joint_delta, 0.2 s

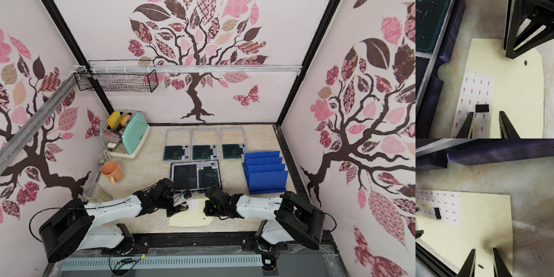R joints 56 78 26 -8 -10 57, 136 -52 20, 14 50 -85, 8 -87 -49, 19. L joints -46 75 25 -5 21 23, 155 56 40, 11 -62 -77, -97 -22 4, 28. Camera -127 -62 892, 64 0 -77, -2 -100 -1

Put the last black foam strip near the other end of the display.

R502514495529504501499 L495502490534479488501
